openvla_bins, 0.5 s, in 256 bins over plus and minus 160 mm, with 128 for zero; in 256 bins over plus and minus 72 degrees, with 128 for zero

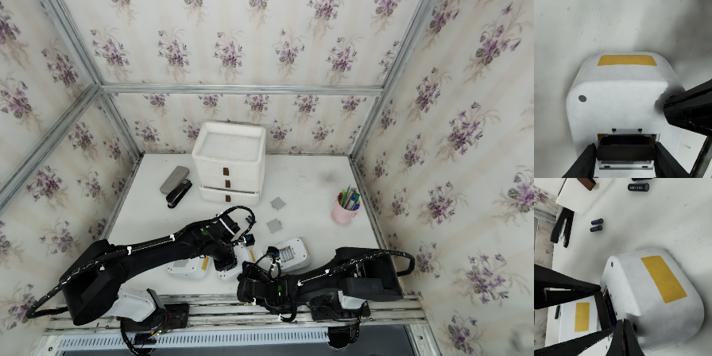R -75 306 808, -49 -21 85, 64 57 51, 0. L -127 290 825, 26 53 80, 34 73 -60, 44. Camera 882, 3 -64 -77

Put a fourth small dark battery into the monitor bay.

128 128 128 128 128 128 0 128 131 132 128 128 128 90
